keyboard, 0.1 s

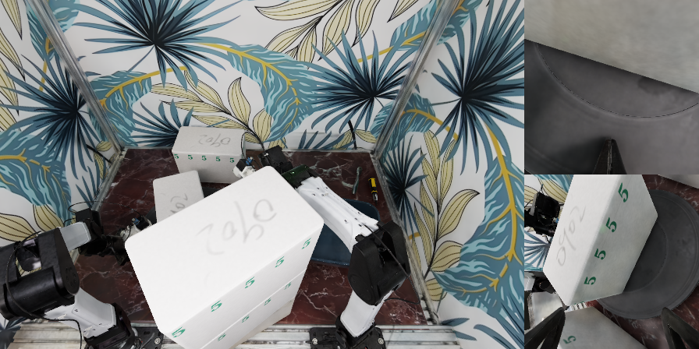R -61 663 419, -75 66 4, 55 58 60, 94. L -371 843 372, 54 78 30, 58 -9 -81, 0. Camera 877, 1 78 63, 100 -2 0

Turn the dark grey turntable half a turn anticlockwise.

L> d8 s13 k1 q1
